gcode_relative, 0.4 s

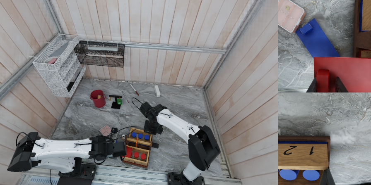R 227 -104 102, 1 0 -100, -14 -99 0, 0. L 112 120 97, 37 1 -93, -12 -99 -5, 27. Camera -106 -41 880, 64 4 -77, 9 -100 2

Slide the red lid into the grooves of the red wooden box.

T2 G91 G1 X-6.0 Y-42.5 Z2.5 A-0.2 B-0.2 C-0.2 S26.3
